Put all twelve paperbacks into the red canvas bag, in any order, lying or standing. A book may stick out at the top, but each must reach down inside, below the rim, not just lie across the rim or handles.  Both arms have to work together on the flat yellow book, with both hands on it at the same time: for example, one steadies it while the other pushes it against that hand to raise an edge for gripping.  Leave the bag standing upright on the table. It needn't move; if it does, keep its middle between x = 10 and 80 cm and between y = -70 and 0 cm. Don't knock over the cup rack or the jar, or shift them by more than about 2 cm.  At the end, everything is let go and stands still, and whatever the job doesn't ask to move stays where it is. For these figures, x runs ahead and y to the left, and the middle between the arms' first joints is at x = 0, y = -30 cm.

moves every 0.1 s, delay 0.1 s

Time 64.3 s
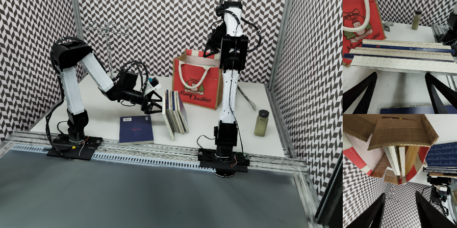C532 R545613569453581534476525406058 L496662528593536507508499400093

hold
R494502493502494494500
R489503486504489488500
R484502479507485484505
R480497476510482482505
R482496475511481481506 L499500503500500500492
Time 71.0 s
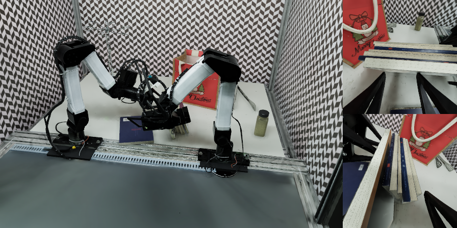C532 R508664509513545588595470501093 L496661534593535508508500400059

R496501520 L498504498
R497502516 L498504498
R498502514 L499504498
R500503514 L499504497
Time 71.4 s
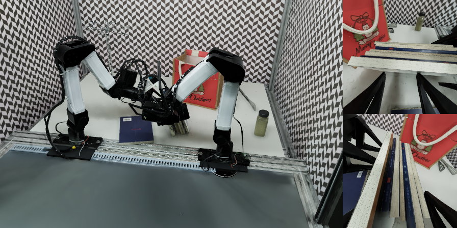C532 R507664515512544589596471502093 L496661535593535508509500400059

R501504513 L499503497
R502505512 L499503498
R502505512 L499503498
R503506510 L499502499
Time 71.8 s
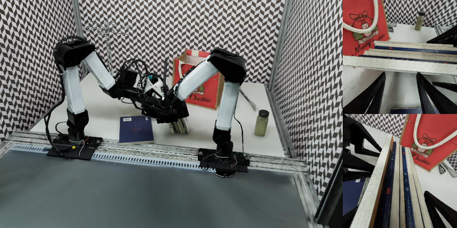C532 R507663518512543590595470502093 L496662534593535508509499400059

R503506507497500501460
R503507504497500501460
R504507503497500501460
R499509501495499504460
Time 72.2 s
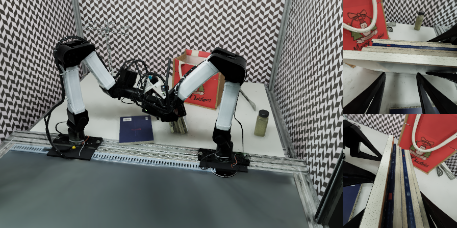C532 R508662521514541590594467501065 L496662534593536507508499400059

R499509501495500504460
R499509500495500505460
R499509500495500504490
R499508500495500504490
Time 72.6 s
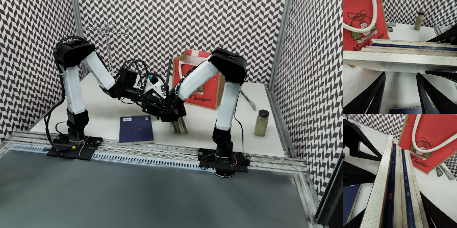C532 R508662521513541590594467501064 L496662534593536507508499400059

R498508500495500504490
R498508500495500504490
R498508500495500504490
R498508500496500504490
R498508500496500504490
R498509500495500504490
R498508500495500504490
R498508500495500504490
R498508500495500504490
R498508500496500504490
R498508499496500504490
R499500497491500504490 L485498499
R500491494486500505490 L470495497
R501482491482500506490 L458492495
